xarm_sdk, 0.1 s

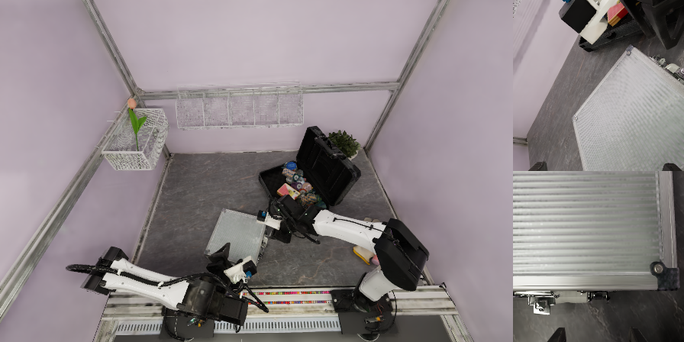R 233 -3 75, 14 50 -85, 96 -30 -1, 42. L 120 140 166, 88 -28 -39, -48 -47 -74, 75. Camera -109 40 890, 63 2 -78, -1 -100 -3
right.set_servo_cartesian([232.7, -3.5, 75.4, -179.2, -31.4, 72.4])
right.set_gripper_position(383)
left.set_servo_cartesian([119.8, 139.9, 166.1, -117.7, -33.1, -91.4])
left.set_gripper_position(689)

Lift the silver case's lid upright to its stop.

right.set_servo_cartesian([232.5, 3.1, 67.9, -179.8, -32.4, 74.2])
right.set_gripper_position(388)
left.set_servo_cartesian([119.9, 139.9, 166.1, -117.6, -33.2, -91.4])
left.set_gripper_position(699)
